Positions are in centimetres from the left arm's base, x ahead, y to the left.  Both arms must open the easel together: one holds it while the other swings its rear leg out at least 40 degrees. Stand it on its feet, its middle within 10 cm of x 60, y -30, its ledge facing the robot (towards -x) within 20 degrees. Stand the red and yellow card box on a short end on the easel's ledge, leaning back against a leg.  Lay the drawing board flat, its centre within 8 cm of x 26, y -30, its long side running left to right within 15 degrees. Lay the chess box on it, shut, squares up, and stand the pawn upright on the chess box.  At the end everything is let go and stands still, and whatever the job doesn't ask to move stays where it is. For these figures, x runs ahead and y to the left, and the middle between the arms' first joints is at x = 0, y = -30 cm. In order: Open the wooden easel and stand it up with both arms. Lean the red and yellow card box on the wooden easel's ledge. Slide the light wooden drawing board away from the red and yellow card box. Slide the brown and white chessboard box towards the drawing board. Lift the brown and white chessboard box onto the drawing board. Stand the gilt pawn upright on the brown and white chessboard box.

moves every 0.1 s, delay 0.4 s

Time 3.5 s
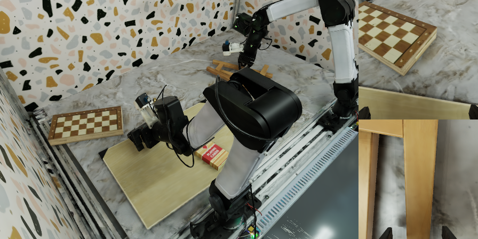C544 R569655493483598506531499595049 L469642390435548559568503574096

R502503498
R501501499
hold
hold
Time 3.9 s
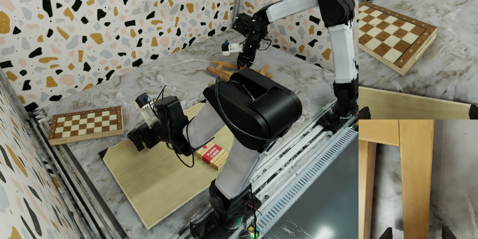C544 R568656493482598507532499595049 L469642390435548559568503574096

R500499500500500501460 L500500500500500500460
R500499500500500501460 L500500500500500500460
R500499500500499501471 L500500500500500500472
R500499499500499500483 L500500500500500500492
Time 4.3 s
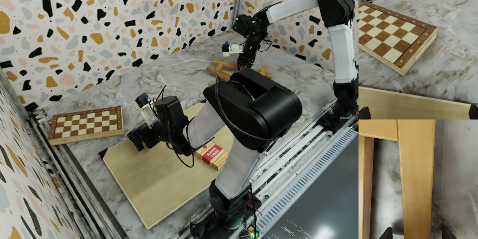C544 R569656493482598507533499594049 L469642390435548559568503574096

R500499499500499500483
R500499499500499500483
hold
hold
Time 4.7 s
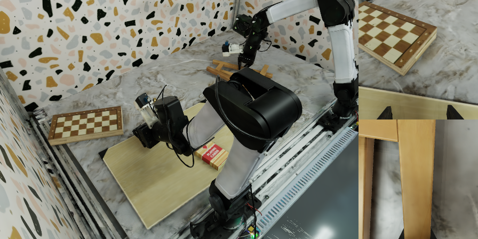C544 R569656493482598507533499594018 L469642390435548559568503574049

R500484500 L511492512498502504500
R500470499 L521484523497504507500
R495449502499503504490 L533473537495507511500
R489431505499506509490 L534461543495507515500
R479427509497512516490 L534454545494506518500
R472433508494517521490 L533456543493504519500
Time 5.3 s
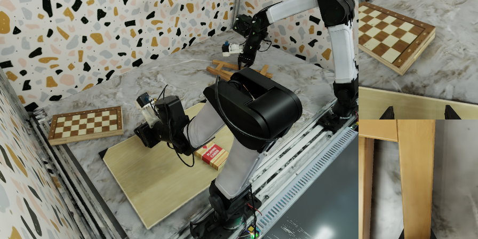C544 R569656492483598506533500594018 L473643393436549560570505571049

R472445508491520523490 L533460540491503519500
R471452507489522524490 L533464539490503519500
R469451508489523525490 L533468540489504519500
R464445511490523528490 L534469540488504519500
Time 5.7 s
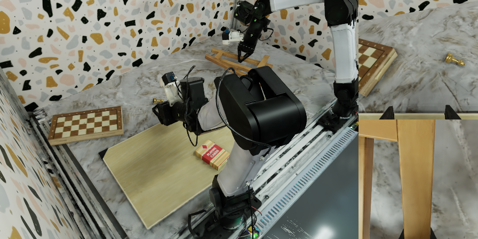C544 R564639495474596507539504592018 L487631410438541567578518560049

R461440515492523530490 L535467541488505519500
R460436517493523531490 L536466542489505520500
R459433518493523532490 L536467542489506520500
R458430519494523532490 L537468542488506520500
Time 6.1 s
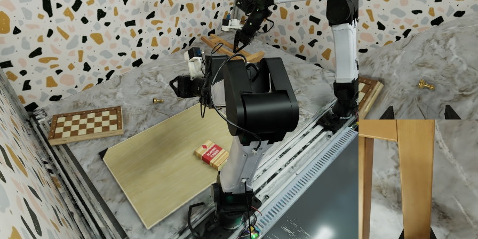C544 R558632496459591503555522580018 L501619426438534570578536551049

R458428519495523533490 L538468543488507520500
R459425519495523533490 L539466544488507520500
R461426518497521532490 L536469540488507519500
R463428516498519531490 L534473538488507518500
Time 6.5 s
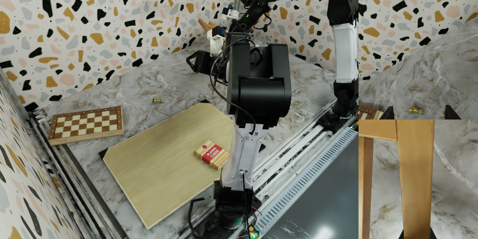C544 R549623499443582507566541563018 L514608442439529574575553541049

R467432513499515528490 L527480530489505516500
R471437511501513525490 L523485524490504514500
R479445509503509520490 L513494513492502510500
R485450508505505516490 L505498505494501506500
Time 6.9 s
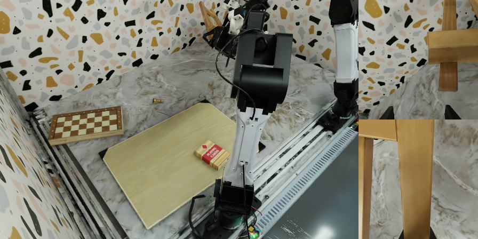C544 R541614504430570516569559542018 L528596457442524578568567529049

R489454507507503513490 L500501500496500504500
R491456506507502512490 L499499500498499502500
R491457506508502511490 L499498501
R491457506508501511490 L500498501
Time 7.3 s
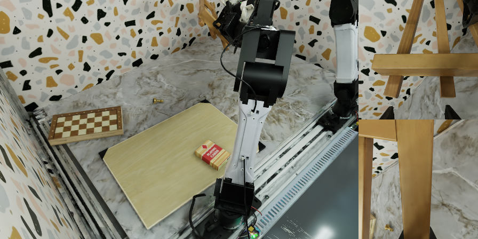C544 R536609506425563520566568532018 L533593463443524579562576522049

R492459506508501510490 L500497501
R493467505507500508490
R495480503505500505490
R497495501
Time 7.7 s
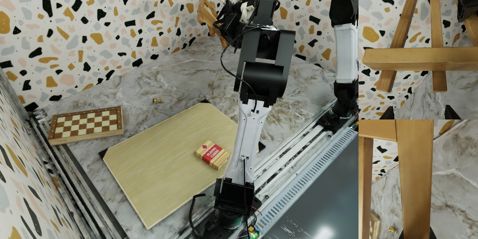C544 R536607506423561521564570531018 L533593463443524578561577521049

R499506500
R500509500
R501508501
R501508501
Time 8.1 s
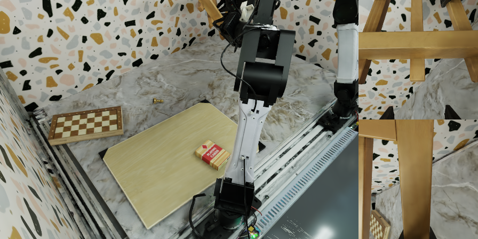C544 R534596507418552526558573536018 L533592463442524578560577521049

R501508501
R501508501
R501508501
R501508501
R501507500
R500507500 L497497511501501501500
R500507500 L493494521502502501500
R500507500 L489496528502502501500
R500507500 L484500529
R500506500 L480502526
R500505500 L482503523
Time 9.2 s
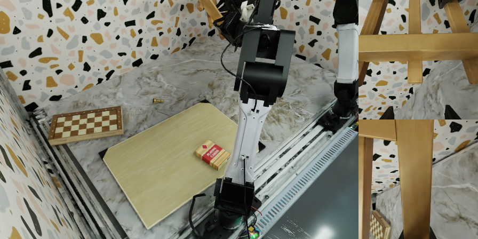C544 R534596507419552526558573536018 L534591466443523579560577521049

R500503500 L489501515
R500502500 L494500508
L497499504
L497498503
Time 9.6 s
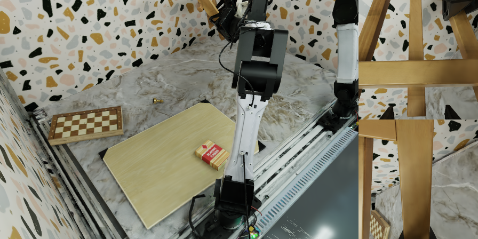C544 R533597507419553525559573536018 L529592474442523578559578521049

L496498503
L496498503
L496498502
L497498501
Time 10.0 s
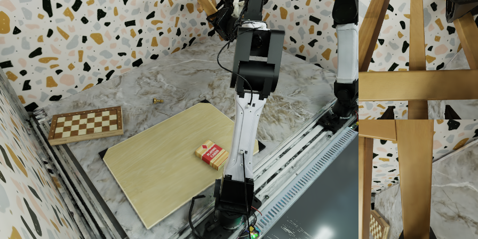C544 R533598507419553525559572536018 L528593475443523579559578521049

L498498501
hold
hold
hold
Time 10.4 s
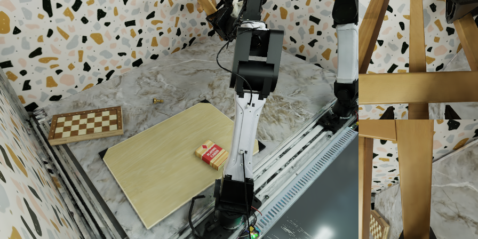C544 R533598507419553525559572536018 L528593476443523579560578520049

hold
hold
L500500499500500501495
L500500499500500501495
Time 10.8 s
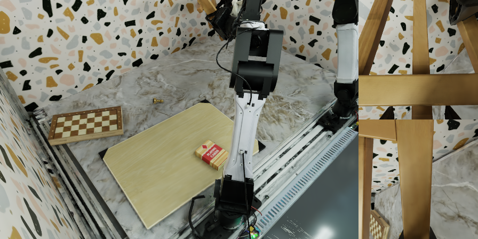C544 R533598507419553525559572536018 L527592476444522580560577521049

L500501499500500500492
L500502499500500500492
L500503499500500500492
L500503499500500500492
L500503499499500500492
L500501499500500500492
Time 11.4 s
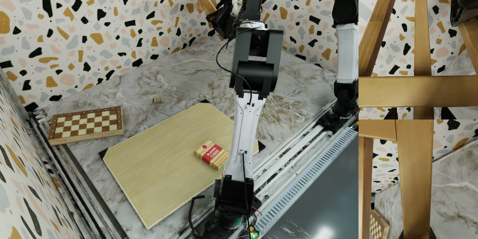C544 R533598507419553525559572536018 L527592476444521580560577521038

L500500499500500500492
L500500499500500500492
L500498500500500500492
L500498500500500500492
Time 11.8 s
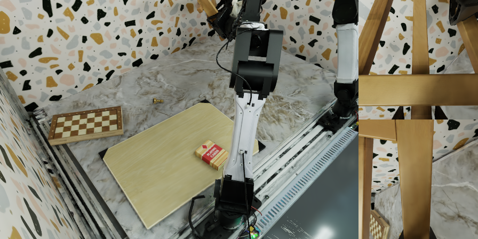C544 R533598507419553525559572536018 L527593476444521580559577521027

L500498500500500500492
L500498500500500500495
L500498500500500500495
L489506502505506502506
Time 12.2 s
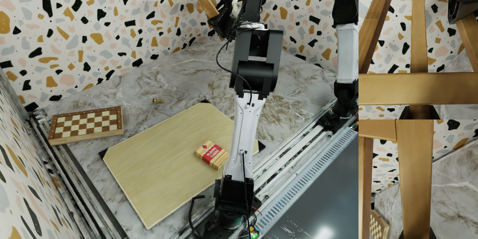C544 R533598507419553525559572536018 L527593476444522580559578521019

L478514505510512504500
L465521510516519506500
R500495500 L460519516519524508500
R500490500 L458515522522526510500
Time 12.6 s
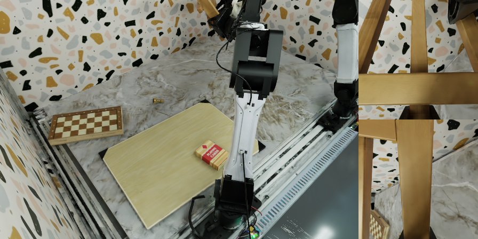C544 R534598507419553526559572536018 L527594476444521580560577521018

R501490500 L459514527524526511500
R501492499 L463513532526527511500
R502494498 L465510533526527510500
R502494498 L470505535525527510500
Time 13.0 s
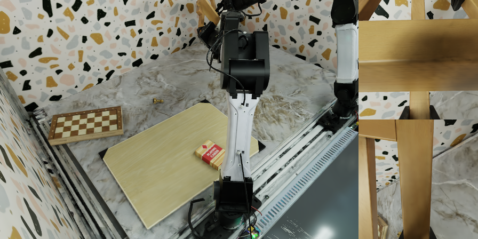C544 R533600507420555525560573534018 L515604480462508592562577518018

R501494497 L475500534523526510500
R501495497 L482497528520522508500
R502496496 L488495523516518507500
R502498497 L496494512511512504500
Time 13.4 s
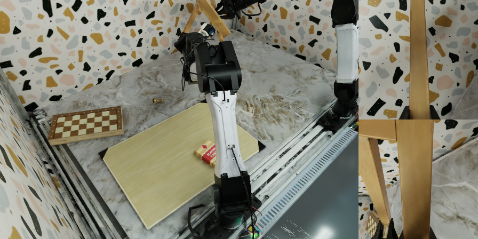C544 R533600508420554526560572535018 L500612492488484598561577519018

R501501498 L502495504506507502500
R501504500 L506497500502504501500
R500505501 L505497500502503500500
R500504501 L505497500502503500500
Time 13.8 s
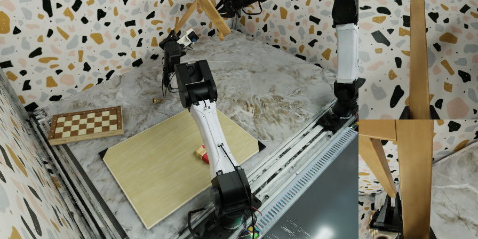C544 R533597507419552525558572537018 L493613501508467594560577522018

R500504501 L505496500502503500500
R500504501 L504496499502502500500
R500504500 L504496499
R499503500 L503496499
